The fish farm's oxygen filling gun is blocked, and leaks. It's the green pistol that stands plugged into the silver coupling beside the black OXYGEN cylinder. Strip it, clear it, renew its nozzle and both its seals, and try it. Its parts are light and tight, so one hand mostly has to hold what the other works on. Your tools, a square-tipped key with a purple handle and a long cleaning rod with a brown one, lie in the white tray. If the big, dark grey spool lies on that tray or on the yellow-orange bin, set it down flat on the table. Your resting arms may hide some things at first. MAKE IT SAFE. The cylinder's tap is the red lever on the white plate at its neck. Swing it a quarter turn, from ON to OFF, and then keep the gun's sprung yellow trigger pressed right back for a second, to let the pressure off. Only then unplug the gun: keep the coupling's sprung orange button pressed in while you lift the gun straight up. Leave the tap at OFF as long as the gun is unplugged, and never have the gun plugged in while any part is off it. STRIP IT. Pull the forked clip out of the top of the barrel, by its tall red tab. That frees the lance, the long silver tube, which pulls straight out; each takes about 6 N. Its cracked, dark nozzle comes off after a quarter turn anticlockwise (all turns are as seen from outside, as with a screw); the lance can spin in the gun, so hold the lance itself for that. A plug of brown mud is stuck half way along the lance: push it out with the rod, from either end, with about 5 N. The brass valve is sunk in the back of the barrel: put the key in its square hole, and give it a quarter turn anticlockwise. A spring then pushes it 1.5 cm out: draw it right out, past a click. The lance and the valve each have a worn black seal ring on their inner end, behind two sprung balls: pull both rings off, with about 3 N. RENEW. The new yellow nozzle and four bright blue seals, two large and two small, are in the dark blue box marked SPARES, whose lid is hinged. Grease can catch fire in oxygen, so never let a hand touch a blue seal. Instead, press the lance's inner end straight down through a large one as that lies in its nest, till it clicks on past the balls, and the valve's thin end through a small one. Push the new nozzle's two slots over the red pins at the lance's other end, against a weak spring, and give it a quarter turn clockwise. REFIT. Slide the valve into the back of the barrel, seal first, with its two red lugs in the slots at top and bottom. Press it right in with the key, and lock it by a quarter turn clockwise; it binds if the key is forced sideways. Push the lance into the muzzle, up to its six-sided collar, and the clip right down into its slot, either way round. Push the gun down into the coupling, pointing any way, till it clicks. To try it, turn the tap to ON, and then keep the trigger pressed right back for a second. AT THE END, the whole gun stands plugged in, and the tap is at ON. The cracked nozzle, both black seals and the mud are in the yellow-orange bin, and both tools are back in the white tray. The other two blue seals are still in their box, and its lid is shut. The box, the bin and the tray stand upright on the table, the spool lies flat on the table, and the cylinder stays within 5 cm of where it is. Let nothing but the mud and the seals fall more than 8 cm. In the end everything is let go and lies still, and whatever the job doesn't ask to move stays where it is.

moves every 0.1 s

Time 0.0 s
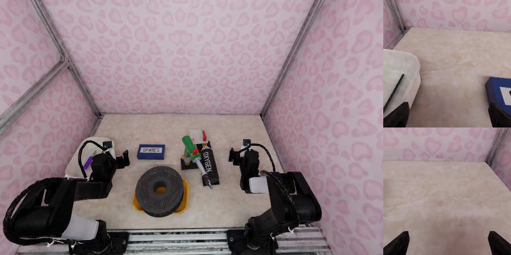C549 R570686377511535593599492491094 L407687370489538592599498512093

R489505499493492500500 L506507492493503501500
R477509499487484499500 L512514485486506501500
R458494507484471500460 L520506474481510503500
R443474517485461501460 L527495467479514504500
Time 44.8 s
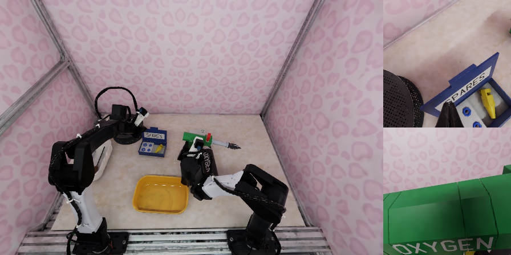C549 R504657367508503600595531491045 L439678402546570555576502435002

L503506497
L502505498
L501505499
L501505499
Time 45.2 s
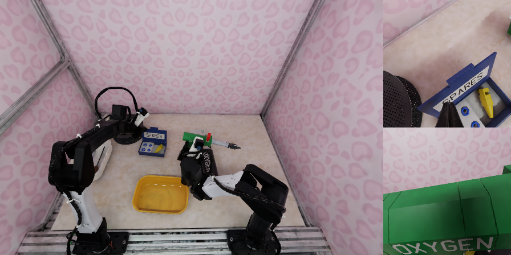C549 R504657367508503600595531491045 L440678401547570555575501434002

L501505499
L500505500
L499505500
L499505500
L500505500
L490505496499496501500
L479506492499492502500
L457507478497487503500
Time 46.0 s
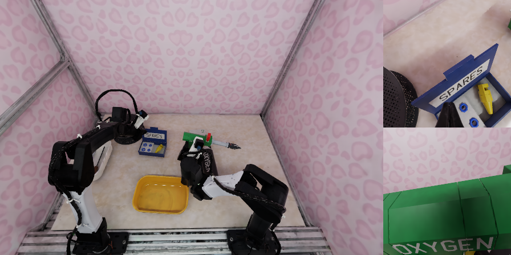C549 R504657367508503600595531491045 L438683398546572552576498435002

L438499469498481504500
L425492462498478505537
L422491459498477505537
L425497457496478505519
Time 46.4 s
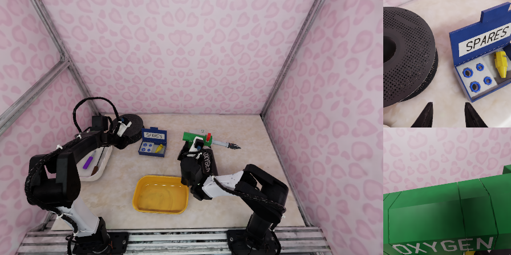C549 R504657367508503600595530491045 L416683385533575557588498453038

L427504453494479505500
L428507451493479505500
L428507450493480505500
L428505451493480505500
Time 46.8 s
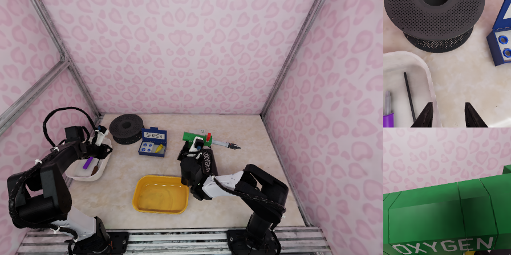C549 R504657367508503600595530491045 L393685369518579559597497475038

L429505452493480505500
L439504460494483505500
L450504467495486504500
L471502480497491503500
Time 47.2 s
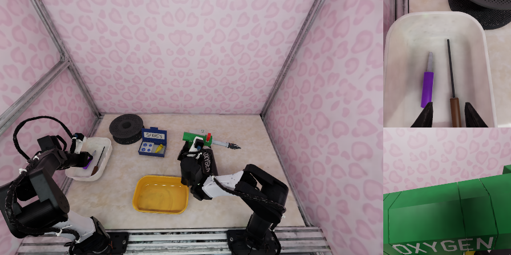C549 R504657367508503600595530491045 L373686358505581558600499494038

L486500489498495503500
L495500494498498502500
L496500495498498502500
L497499495498498502500
L498500495498499502500
L498500495498499502500
L498500495498499502500
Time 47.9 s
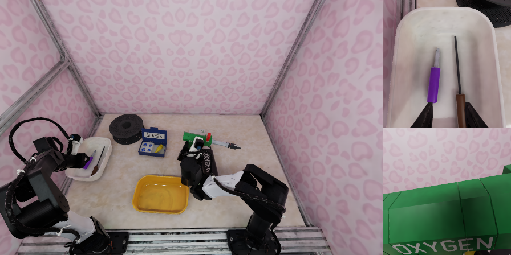C549 R504657367508503600595530491045 L371686357503581558600500496038

L498500496
L499499497
L500499498
hold
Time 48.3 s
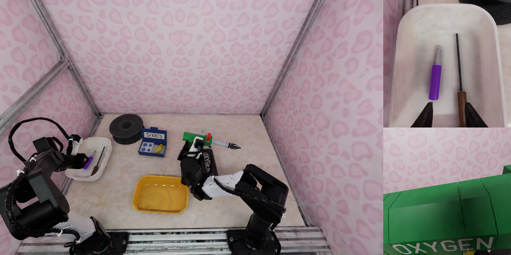C549 R504657367508503600595530491045 L371686356501582557600501497038

hold
hold
hold
L490507504497502508500
L479513507493504517500
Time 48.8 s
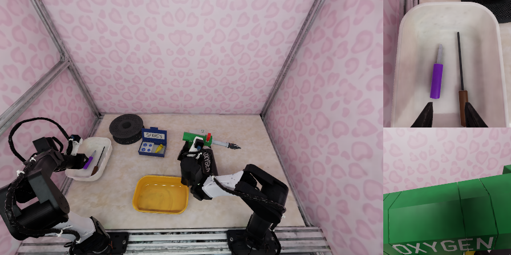C549 R504657367508503600595530491045 L370686356499583555600504496038

L473527513489505521500
L470537520487507523500
L477539522492505515500
L483534521498502508500
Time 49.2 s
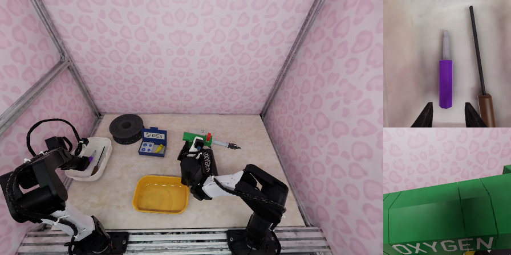C549 R504657367508503600595530491045 L365699358490590543598517487038

L488524519502500504500
L492521516503500502500
L497518511
L500516505500500500500
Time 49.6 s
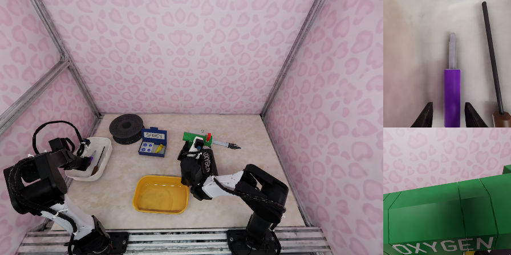C549 R504657367508503600595530491045 L363704361488589545597519487038

L502513502
L501510502
L501510502
L501510502
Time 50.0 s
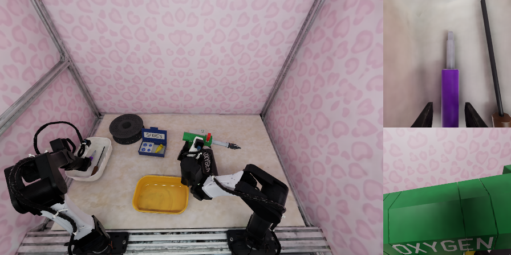C549 R504657367508503600595530491045 L363704361488589545597520487038

L500509502
L500508502
L500505501
hold
